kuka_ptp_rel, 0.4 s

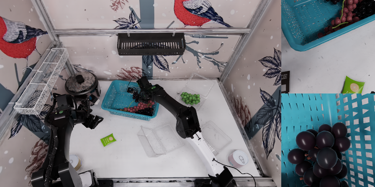R joints 36 154 145 -48 8 -43, 534 54 61, 53 22 -82, 84 -30 46, 23. L joints 18 72 60 -51 36 47, 304 299 196, 54 -42 -73, -62 -79 0, 79. Camera -118 61 885, 64 0 -77, -1 -100 -1

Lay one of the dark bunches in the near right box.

R: PTP_REL {A1 -1.06, A2 -18.25, A3 -10.73, A4 -2.71, A5 -1.73, A6 6.72}
R: GRIP(3.3)
L: PTP_REL {A1 -2.90, A2 1.28, A3 1.09, A4 1.75, A5 -5.04, A6 -4.44}
L: GRIP(74.0)
